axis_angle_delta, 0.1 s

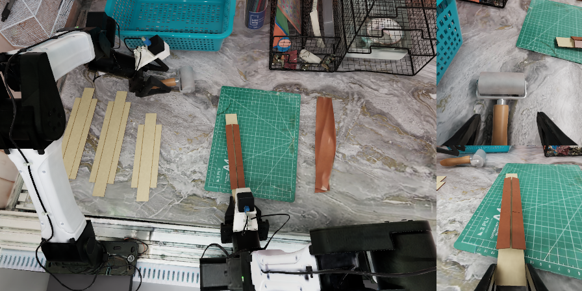R 129 -25 20, 89 10 -44, 9 -99 -5, 29. L 447 172 51, 10 -77 -63, -98 -18 6, 64. Camera -1 -3 721, 36 4 -93, 2 -100 -4

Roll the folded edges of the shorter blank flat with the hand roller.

right position: -0.5 -0.7 -0.8; rotation: -0.96 -0.03 0.28 4.7; gripper: 0.0
left position: 1.6 0.1 0.3; rotation: -0.15 -0.89 -0.44 3.6; gripper: 6.4
